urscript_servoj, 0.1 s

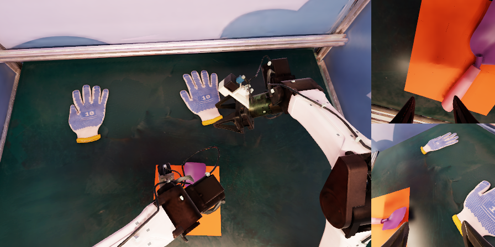R joints 7 126 99 -50 -58 -55, 444 -124 131, 5 86 -51, 93 -22 -29, 71. L joints -57 110 82 -65 -8 -70, 197 25 74, 9 11 -99, 19 -98 -10, 52. Camera 158 -6 760, 39 -3 -92, -6 -100 0
servoj([0.1204, 2.1921, 1.7268, -0.8714, -1.0187, -0.9599]) # right
rq_move(71) # right
servoj([-0.9929, 1.9160, 1.4280, -1.1271, -0.1347, -1.2160]) # left
rq_move(119) # left

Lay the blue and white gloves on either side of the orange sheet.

servoj([0.1257, 2.2337, 1.7626, -0.8550, -0.9732, -1.0037]) # right
rq_move(68) # right
servoj([-0.8850, 1.8573, 1.4498, -1.1084, -0.1682, -1.1602]) # left
rq_move(107) # left
